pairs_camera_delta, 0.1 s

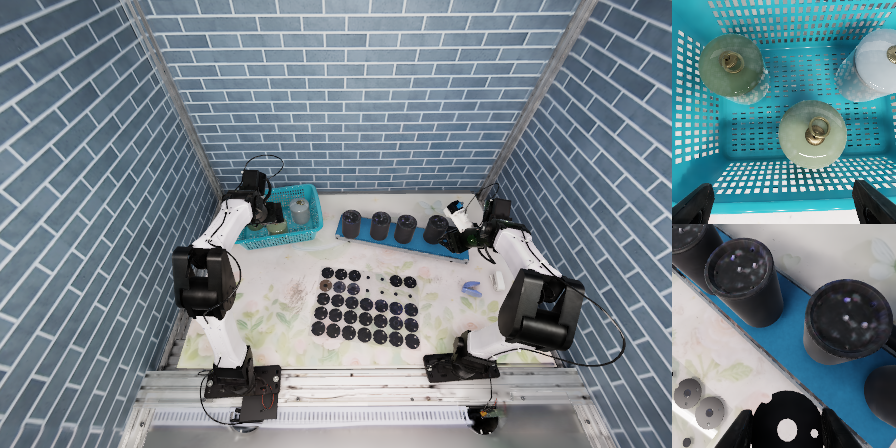R 364 48 899, -35 8 93, 88 -32 36, 43. L -250 -20 936, -9 15 98, 99 -12 11, 90. Camera 883, -1 -63 -78

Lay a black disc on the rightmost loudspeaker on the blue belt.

R: position x=+31 y=-44 z=-3 rotation rx=+7.9 ry=+1.7 rz=+1.1 grip=-10 | L: position x=+10 y=-5 z=+10 rotation rx=-4.5 ry=+0.8 rz=-0.6
